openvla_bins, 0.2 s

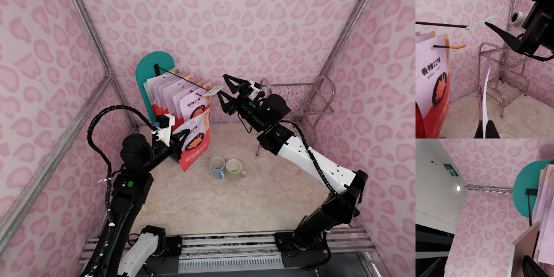R 53 -179 587, -67 -72 17, -25 43 87, 69. L -73 -22 596, 66 -56 49, 75 44 -50, 4. Camera 870, 0 -66 -75

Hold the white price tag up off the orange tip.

128 128 127 130 127 128 185 139 117 142 126 125 126 2
